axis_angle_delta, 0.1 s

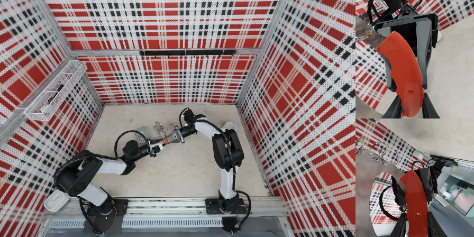R 289 -3 181, -35 90 -25, -75 -43 -50, 29. L 297 19 156, 53 -85 -8, -68 -36 -63, 27. Camera -127 -66 875, 64 0 -77, 0 -100 -1

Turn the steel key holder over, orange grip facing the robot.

right position: 0.0 0.0 -0.1; rotation: 0.88 -0.47 -0.02 0.2; gripper: 5.0
left position: -0.1 -0.1 0.2; rotation: -0.45 -0.55 -0.70 0.7; gripper: 0.0
